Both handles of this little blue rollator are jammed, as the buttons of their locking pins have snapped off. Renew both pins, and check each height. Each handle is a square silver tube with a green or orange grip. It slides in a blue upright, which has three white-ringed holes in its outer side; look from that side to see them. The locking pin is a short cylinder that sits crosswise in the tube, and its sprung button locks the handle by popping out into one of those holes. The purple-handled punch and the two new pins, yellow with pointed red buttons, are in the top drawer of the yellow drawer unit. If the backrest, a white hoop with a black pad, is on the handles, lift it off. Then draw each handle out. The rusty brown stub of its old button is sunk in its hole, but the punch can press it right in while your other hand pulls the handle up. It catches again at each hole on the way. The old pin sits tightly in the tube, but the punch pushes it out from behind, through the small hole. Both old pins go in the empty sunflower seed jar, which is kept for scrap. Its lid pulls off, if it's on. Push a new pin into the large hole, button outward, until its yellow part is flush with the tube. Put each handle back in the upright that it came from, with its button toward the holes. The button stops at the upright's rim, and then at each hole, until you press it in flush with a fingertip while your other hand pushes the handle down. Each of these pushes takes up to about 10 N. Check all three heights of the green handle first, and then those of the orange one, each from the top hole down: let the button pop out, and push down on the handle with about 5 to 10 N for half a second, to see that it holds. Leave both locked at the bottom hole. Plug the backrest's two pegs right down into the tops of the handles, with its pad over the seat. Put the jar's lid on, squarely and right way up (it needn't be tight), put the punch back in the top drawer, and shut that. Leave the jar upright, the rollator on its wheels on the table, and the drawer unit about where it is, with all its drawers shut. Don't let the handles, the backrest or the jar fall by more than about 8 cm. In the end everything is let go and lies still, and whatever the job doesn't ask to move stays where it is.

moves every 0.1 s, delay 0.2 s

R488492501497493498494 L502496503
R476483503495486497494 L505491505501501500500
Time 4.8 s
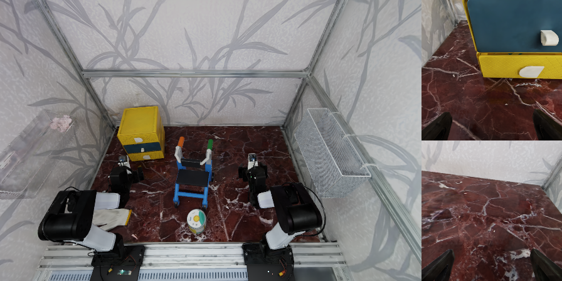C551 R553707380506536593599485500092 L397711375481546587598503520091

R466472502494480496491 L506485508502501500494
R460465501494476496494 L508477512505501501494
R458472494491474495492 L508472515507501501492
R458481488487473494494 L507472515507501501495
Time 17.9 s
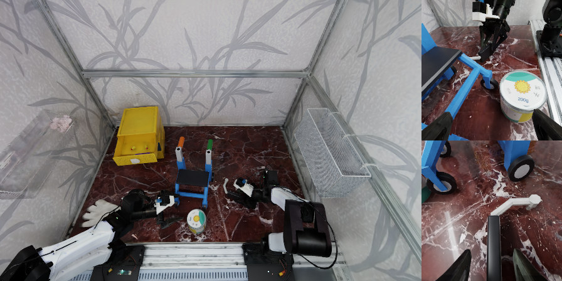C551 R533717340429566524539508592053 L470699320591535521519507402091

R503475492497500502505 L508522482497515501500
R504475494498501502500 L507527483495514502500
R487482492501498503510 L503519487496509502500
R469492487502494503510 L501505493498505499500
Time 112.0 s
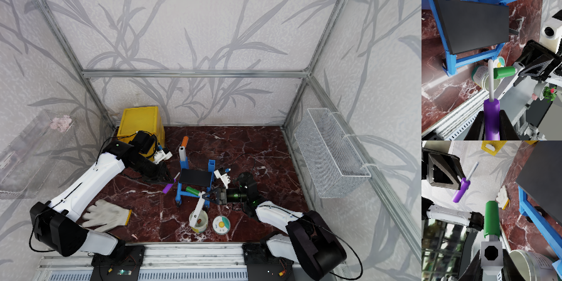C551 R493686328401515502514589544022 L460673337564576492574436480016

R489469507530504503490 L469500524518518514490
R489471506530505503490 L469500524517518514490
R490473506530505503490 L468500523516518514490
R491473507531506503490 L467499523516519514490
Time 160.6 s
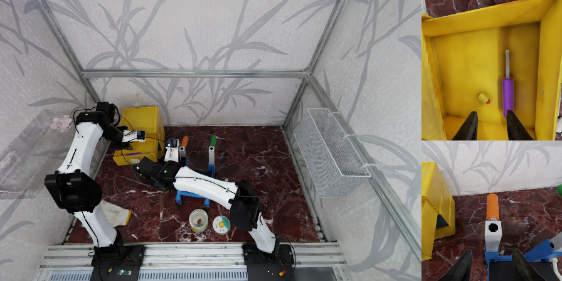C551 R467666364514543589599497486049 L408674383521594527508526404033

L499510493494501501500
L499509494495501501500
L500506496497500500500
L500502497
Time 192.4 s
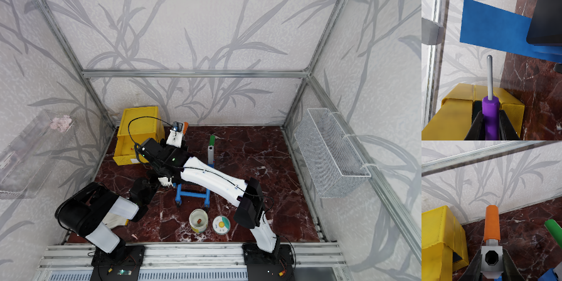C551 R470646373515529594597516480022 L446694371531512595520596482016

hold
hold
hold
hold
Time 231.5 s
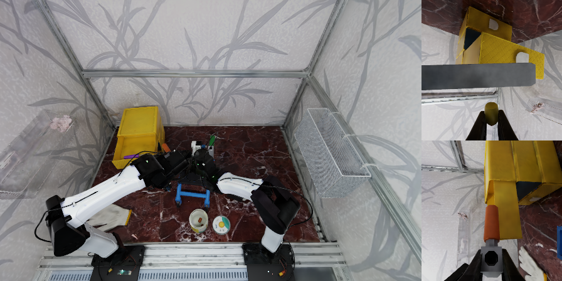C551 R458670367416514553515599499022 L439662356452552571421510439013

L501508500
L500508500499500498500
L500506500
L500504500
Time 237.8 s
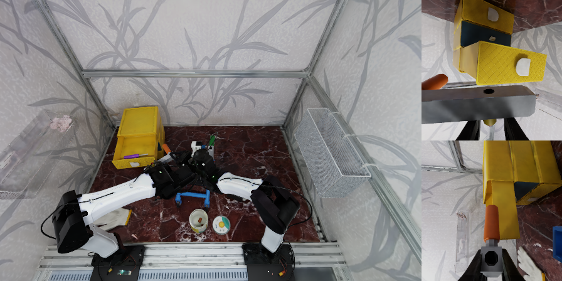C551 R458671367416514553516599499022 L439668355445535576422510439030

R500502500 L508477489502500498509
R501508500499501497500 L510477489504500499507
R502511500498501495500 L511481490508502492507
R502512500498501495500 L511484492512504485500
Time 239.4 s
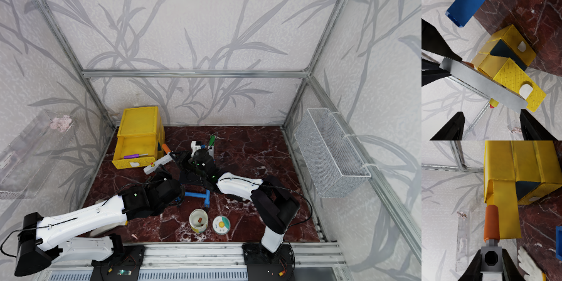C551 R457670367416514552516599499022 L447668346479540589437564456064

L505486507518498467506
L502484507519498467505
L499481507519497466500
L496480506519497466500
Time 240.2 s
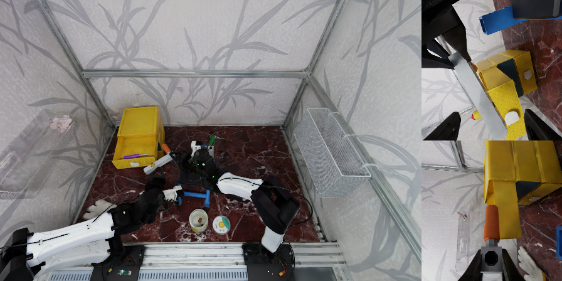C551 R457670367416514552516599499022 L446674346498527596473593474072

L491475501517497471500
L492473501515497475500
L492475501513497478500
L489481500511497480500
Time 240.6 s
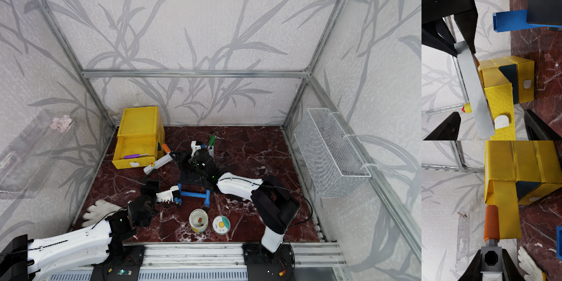C551 R457670367416514552516599499022 L444675346504517599492598484072

L487483499511496482500
L487484499510496482500
L489483499509496484500
L491480500508496485500
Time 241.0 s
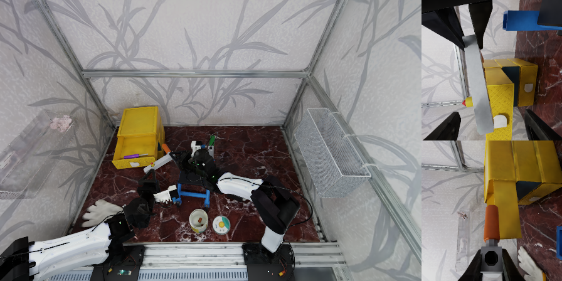C551 R457670367416514552516599499022 L442675345505511599501599489072

L493480500508496486500
L493482500507496488500
L493483500506496489500
L493484501506496490500
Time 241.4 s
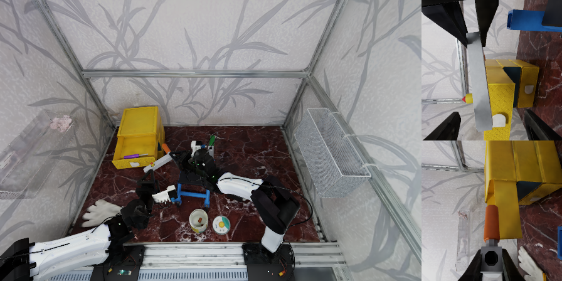C551 R457670367416514552516599500022 L442674345505509599506599491072

L493485500505497491500
L494488500504497493500
L496492500503498495500
L498497500501498497500
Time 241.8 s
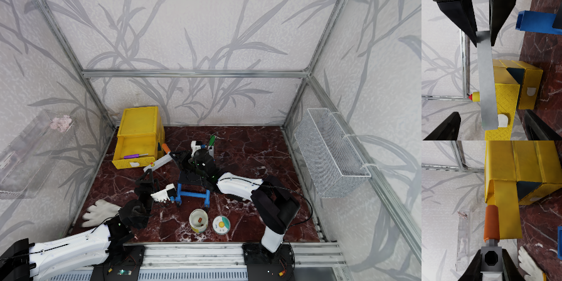C551 R457670367416514552516599500022 L441672345505505600512599495072

hold
hold
hold
hold
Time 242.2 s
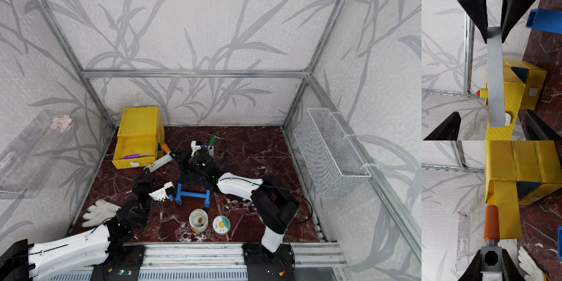C551 R457670367416514552516599500022 L440670345503503600516599497072

hold
L504498509500503500500
L507495517501504500500
L507493522501504499500
L509489522502504498500
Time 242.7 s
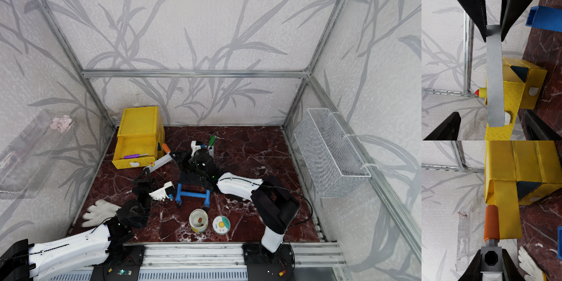C551 R457670367416514552516599500022 L439670346502503600516599497072

L509484515503505496500
L507482513504504495500
L506484512504503496500
L504487513503502497500
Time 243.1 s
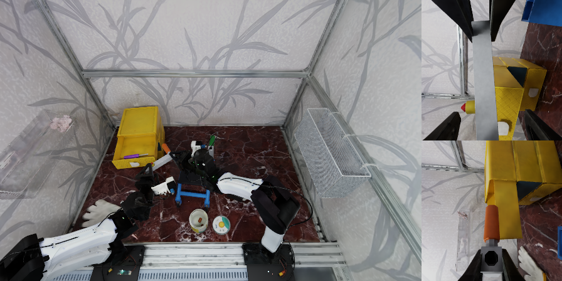C551 R457670367416514552516599500022 L439673352502506600513599494072

L504488510503502498500
L503487506503501498494
L503487504503501498494
L503487503503501498488
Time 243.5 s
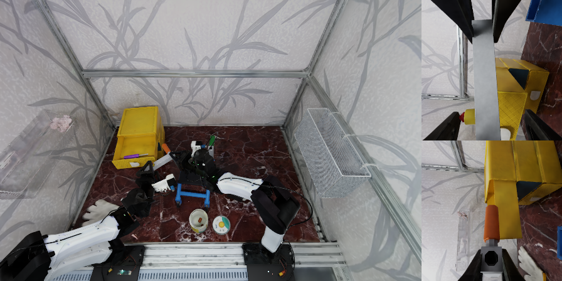C551 R457670367416514552516599500022 L439673355502506600513599494071

L503487503503501498488
L503488503503501498488
L503490503503501498488
L503493503502501498488
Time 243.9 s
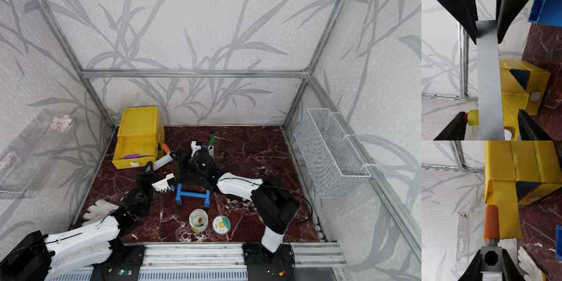C551 R458670367416514552516599499022 L439672355502505600514599495056

L504497502502501499488
L504501501501501500488
L503504501500501501488
L502504500499501501488
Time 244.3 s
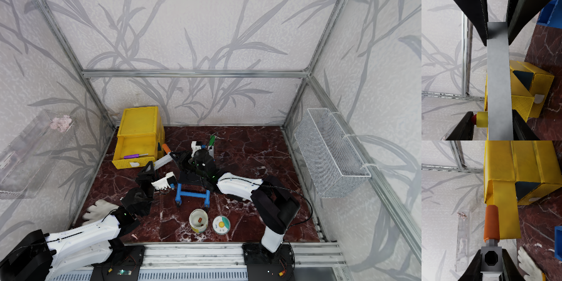C551 R458670367416514553516599499022 L439670356502503600517599497039

L502502499500501501488
L502502499500501501488
R499502500 L501501499500501501488
R499503500 L501501499500501501488
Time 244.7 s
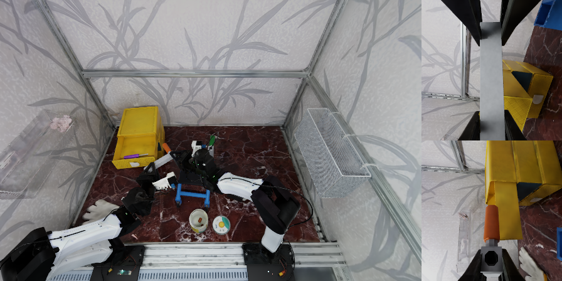C551 R458670368416513553515599499022 L440671356502503600516599497023

R499502500 L501501499500501501494
R499502500 L501501499500501501494
R499502500 L501501499500501500494
R499502500 L501501499500501500504
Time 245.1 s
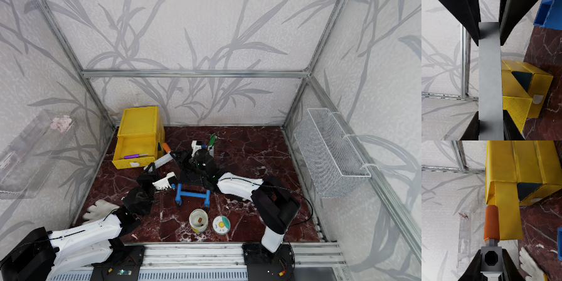C551 R458670368416513553515599499022 L440671356502503600516599497022

R499502500 L501501499
R499502500
R499502500
R499502500
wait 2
R499501500500500499490 L501499499500500500514
L500499499500500501507
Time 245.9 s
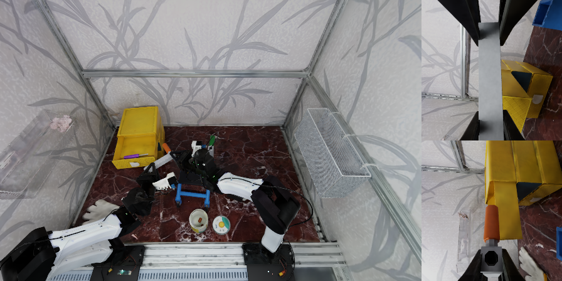C551 R458670367416513553515599499022 L440672356502503600515599496022

L498499500499499501531
L496501500499498502524
R500500501 L496502485498497501514
R500501501499501500490 L496503471498497501500
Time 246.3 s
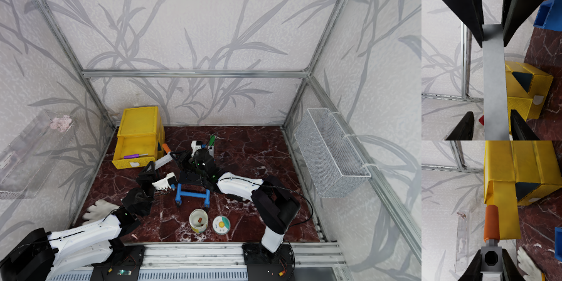C551 R458670367416514553517599500022 L440671356503503600516599497048

R501502502 L495505464498497501500
R504488507503506496490 L480508473497493495494
R507474513507511491490 L469512484495489490494
R507470513508512491490 L470512492495489490500
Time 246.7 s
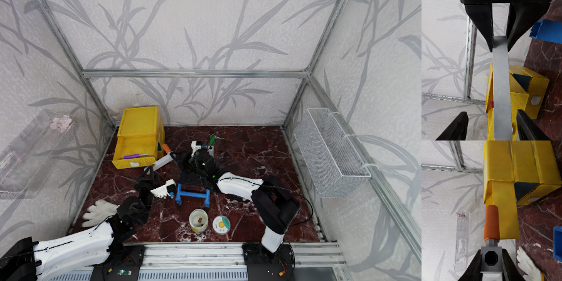C551 R458671367416515553518598499022 L442669347508500600519598498054

R513462514510514489490 L471513495495490487492
R519461515510517487490 L471515497495490483492
R523465517509519483490 L471518500494490480488
R526470518508520481490 L474517502494491478491
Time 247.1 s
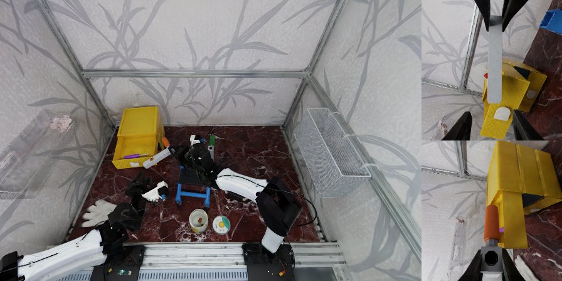C551 R458662371422518560526596505022 L434668343502500600533594499045

R528481518506520479490 L480517506493492477488
R529490518504519477490 L484517508493493476492
R528498516502519475490 L487516509493493475488
R526503516501518474490 L488513510494493474492
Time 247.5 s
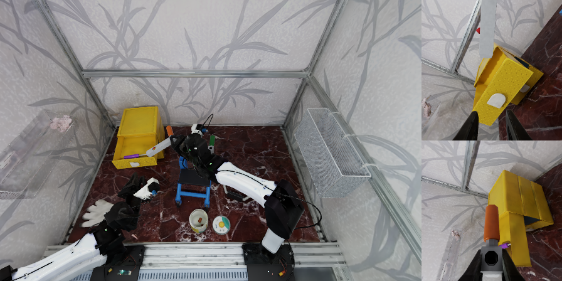C551 R461651376436522573542590509022 L426671344494504600553585500030

R522510514500517473490 L488511511495493473488
R520518513499517471490 L488508510496493473492
R519521509498516470490 L488507509497493472491
R518519505498515470490 L488506507498493472494
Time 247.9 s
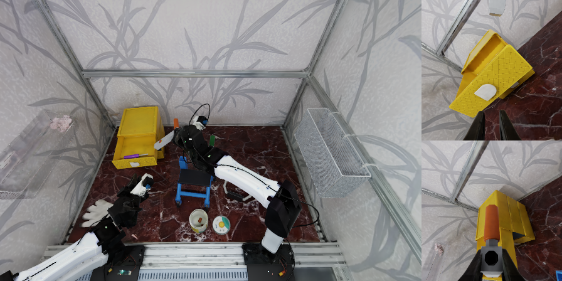C551 R467645380454531583563578505022 L422678347489512599574568500014

R517513501499514470490 L488505506499493472491
R517510498500514470490 L489504506499493473494
R516510495501513469490 L491501507499494473500
R515512492500512468490 L493498508499494473500
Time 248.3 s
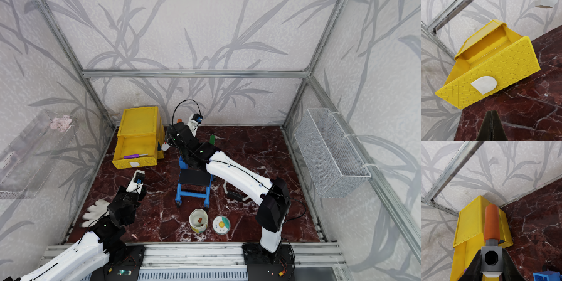C551 R467645380471540587580560499022 L418681349487517598589546504000

R514514491500512467490 L496495510498494472500
R514514491501511467490 L498492512498495472500
R515516491501511466490 L499491514498495473500
R516516491501511466490 L500490515498495473500
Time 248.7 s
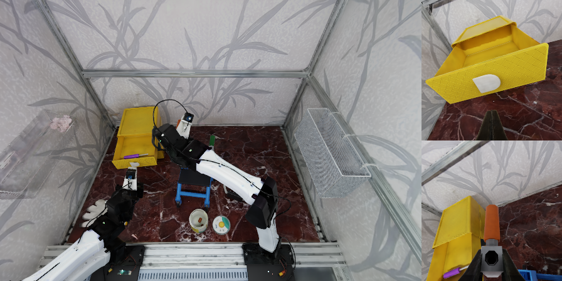C551 R466645377485543589591541496022 L417681351488521597597525506000

R514515492502510467490 L499491522499497481500
R514515492503509467490 L497491528500498489500
R514513495502508475490 L495492534501498495500
R514509498502507483490 L496488539504499497500
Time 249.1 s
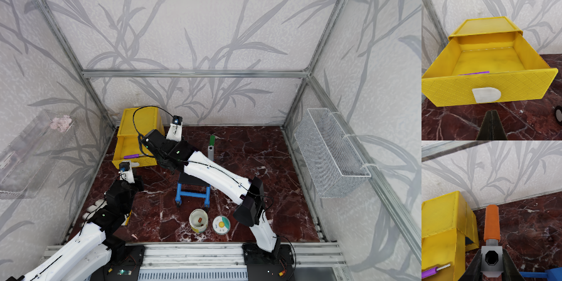C551 R465647374499543590598517492022 L416680356490526596600504509000

R514506501502506489490 L496483544506499497500
R514503502502506491490 L495480547507499498500
R512503502502505492490 L496478540507499499500
R512503502502505493490 L495478541507500499500
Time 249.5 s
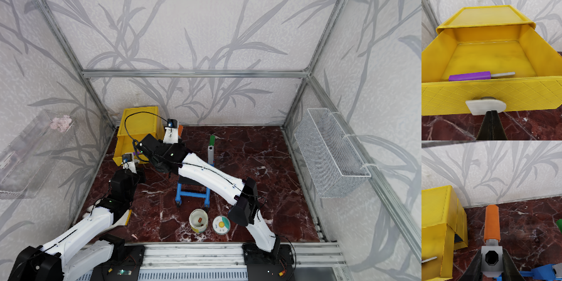C551 R465649373506543590599506491022 L415685367490532594599502510000

R511505502502505493490 L493480543506499500500
R509506502501504494490 L493483538505499500500
R507506502501503495490 L493485540505499501500
R504507501500502496490 L492486542505498501500
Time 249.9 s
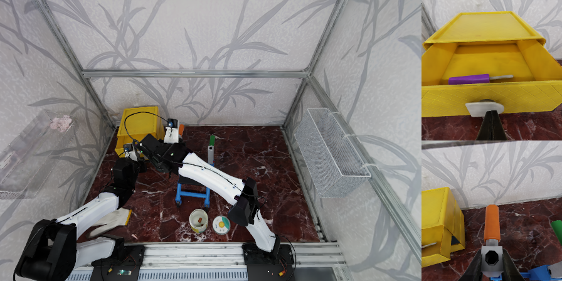C551 R467648373509541591599503489022 L413683379490531595599500510000

R502506501 L492487538504498501500
R500504500 L492488532504498501500
R500502500 L493489525503498501500
L492490525503498501500
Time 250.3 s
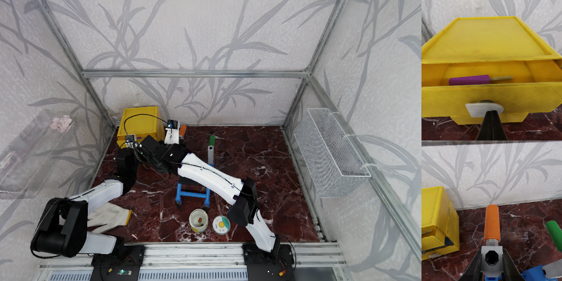C551 R468649373512540591599499487022 L412683390490530595599500510000

L492492526503497501500
L492492520503497501500
L493492513502497502500
L493492508502497502500
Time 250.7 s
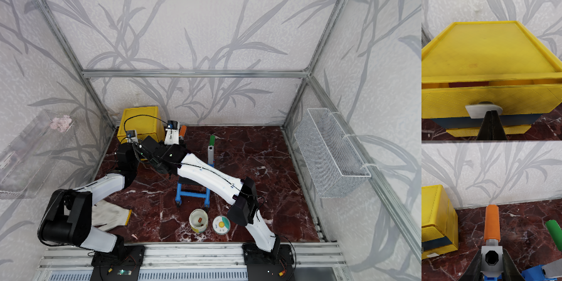C551 R468650373513540591599498487022 L412682396491529595599499510000

L493493507502497502500
L495493494502497501500
L496493481502497501500
L499495468501498501500
L502498459
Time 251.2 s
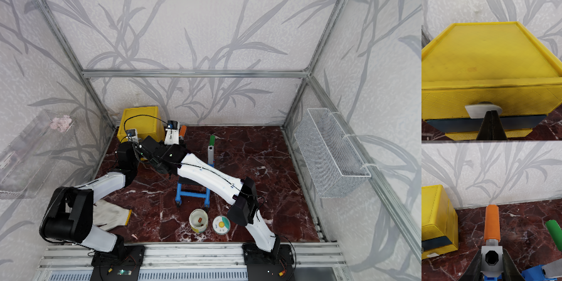C551 R468650373513540591599498487022 L411682396491529595599500510000

L512502472495505500514
L523509485488511499509
L528512493483516497511
L533510493482518496500
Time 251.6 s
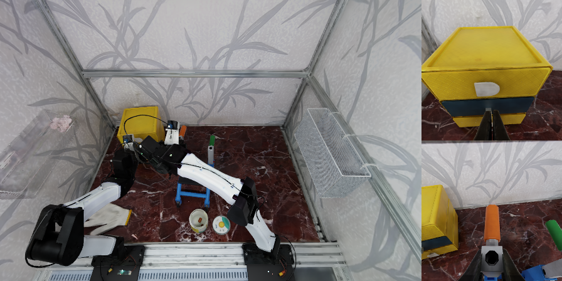C551 R468650373513540591599498487022 L413679387493527596600499508007

L535505489482519495511
L536504484482520494509
L535502480482520493512
L535501476482520492508
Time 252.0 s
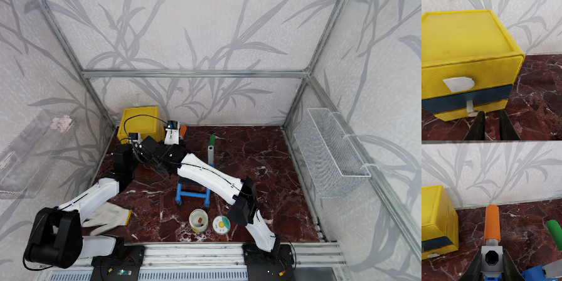C551 R468650373513540591599499487022 L421680386510541591600496491019

L532500473482518492506
L528499473484516493500
L524499475485513494500
L517500480489509496500
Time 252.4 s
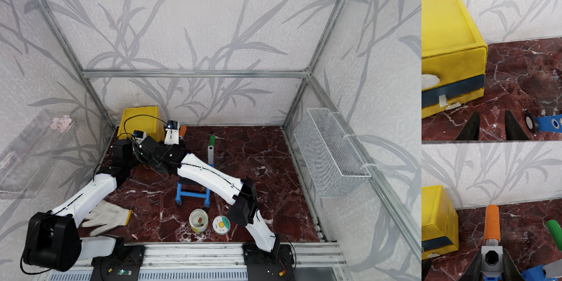C551 R468650373513540591599499487022 L430679382529551581596486474029

L514498483491507496500
L511496485493506497500
L510493487494505497500
L509490489496504497500
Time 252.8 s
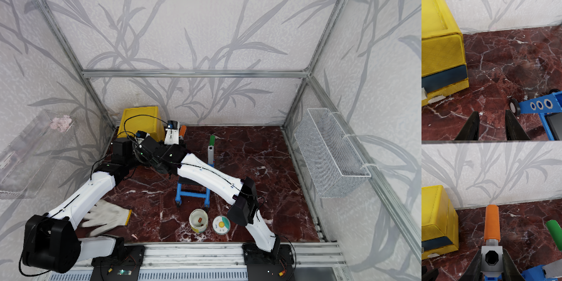C551 R468650373513540591599499487022 L435679377539558572592478467030

L509490489496504497500
L509491489496504497500
L509491490496504497500
L507492491497503498500
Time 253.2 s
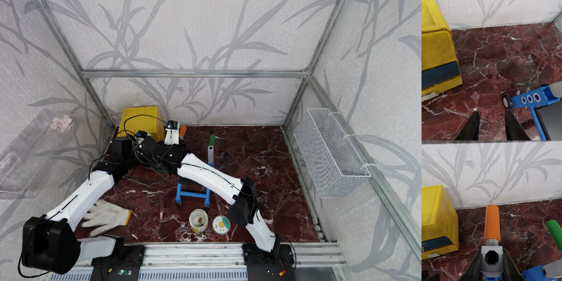C551 R468650373513540591599499487022 L437678375544559568590475464030

L505494493498502498500
L504495495
L503495496
L503495496
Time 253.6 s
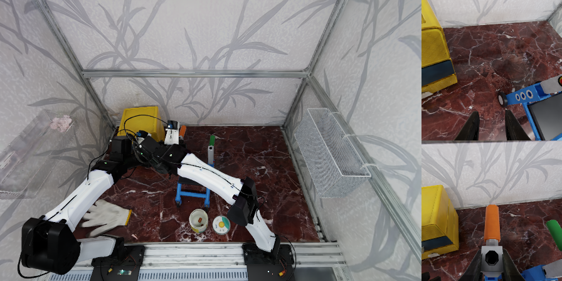C551 R468650373512540591599499487022 L438677374547559565588472462030

L502495496
L502495497
L501496499
hold
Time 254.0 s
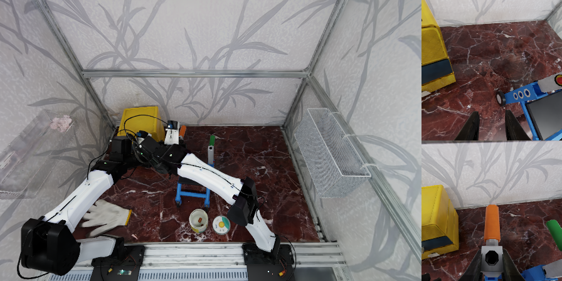C551 R468650373512540591599499487022 L439676373548560565588471462030

hold
hold
hold
hold
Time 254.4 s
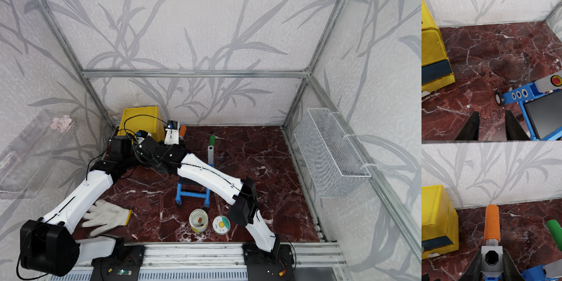C551 R468650373512540591599499487022 L439676373548559565588471462030

R498500500500499501490
R496500499501498501490
R496502498500497501490
R498502498
R498499498
R498498499
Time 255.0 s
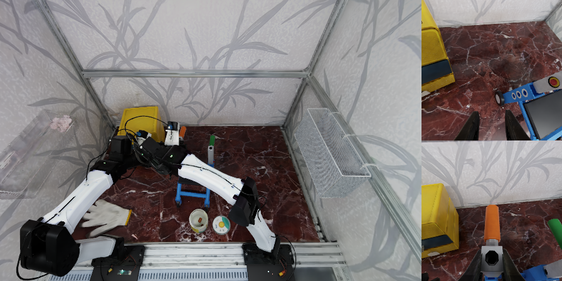C551 R468651373511541591599499488022 L439676373548560565588471462030

R498497500
R498498499
R498499499
R499499499
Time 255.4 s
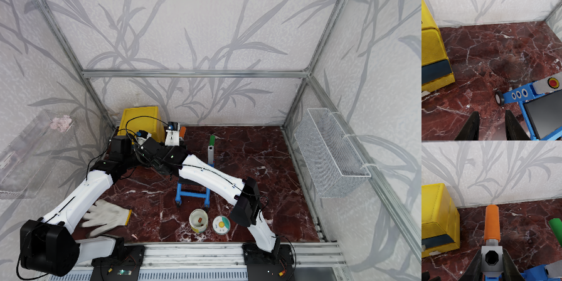C551 R468651373510541591599500489022 L439676373548560565588471462030

R499499499
hold
hold
hold
hold
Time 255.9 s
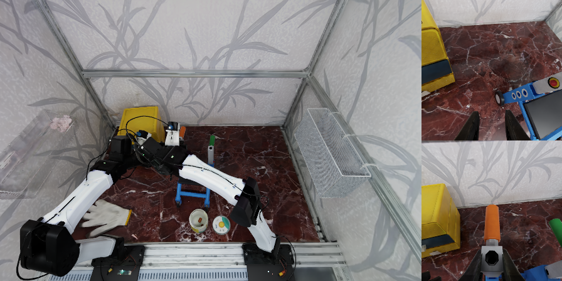C551 R468651373510541591599500489022 L439676373548560565588471462030

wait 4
R499501500
R498502500500499499490
R497504500
R498506500
R498506500
R498506500501500501490
R498507501
R499509501
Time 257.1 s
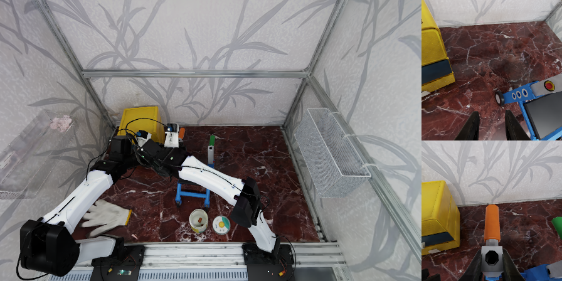C551 R467653372510541591599498490022 L439676373548560565588471462030

R499510501
R499510501
R499507501
R499506501
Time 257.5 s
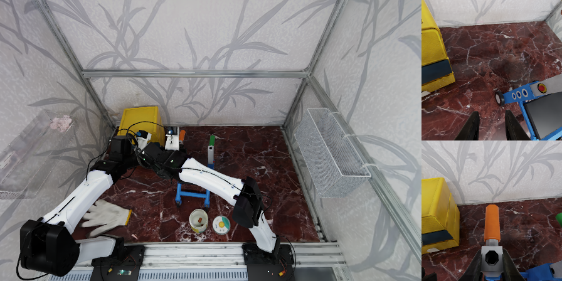C551 R467657372510541591600499490022 L439676373548560565588471462030

R500505500
R500506500500500500490
R501506500
R500504500
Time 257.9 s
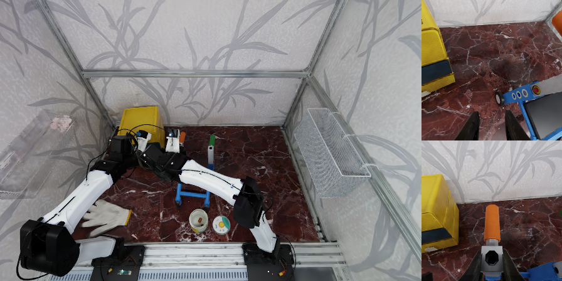C551 R467660372509540591600499490022 L439676373548559565588471462030

R500503500
hold
hold
R500501500500500499514
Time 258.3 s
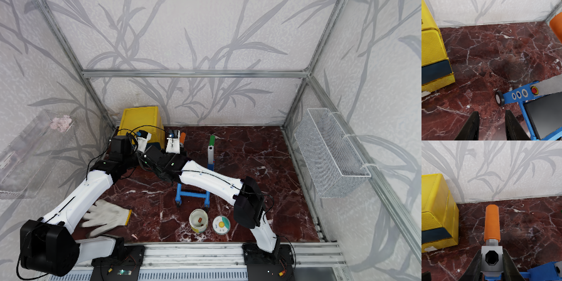C551 R467661372509540591600499490022 L439676373548559565588471462030

hold
R501501500500500499496
R501502500500500499488
R501503500499500499494
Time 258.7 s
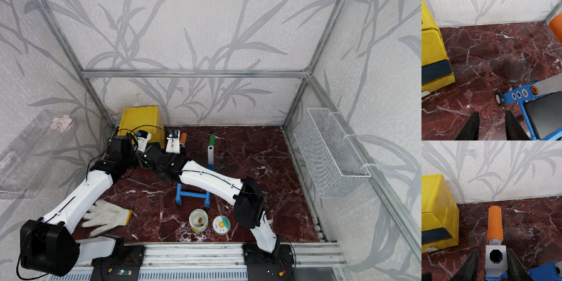C551 R467661372509540591600499490031 L439676373548559565588471462030

R500503500
R500503500
R500503500
R500503500499500499523
R500503500500500499523
